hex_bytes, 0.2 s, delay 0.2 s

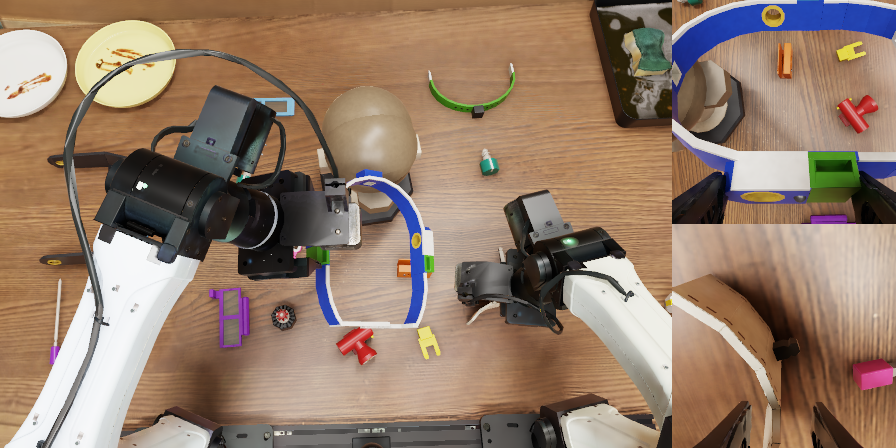R 241 841 170, -1 100 3, 10 -3 99, 30. L -45 607 194, 48 87 10, 0 11 -99, 60. Camera 888, -3 94 33, 100 3 0

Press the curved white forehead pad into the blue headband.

7FE7F8805800800800ACC800800800800800800CCE
